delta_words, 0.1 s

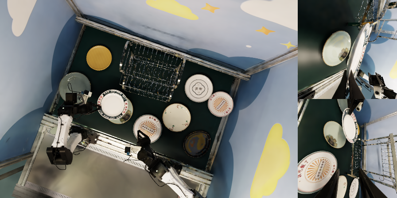R -60 1233 -123, -39 55 74, 10 -78 62, 45. L -320 1312 37, 79 61 8, 59 -79 17, 6. Camera 1457, 0 100 7, 100 0 0

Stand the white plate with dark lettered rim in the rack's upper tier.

R left 3 up 14 away 4 tipaway 2 tipleft 2 close 1 L right 35 up 40 near 9 tipnear 2 cw 3 tipleft 2 close 6
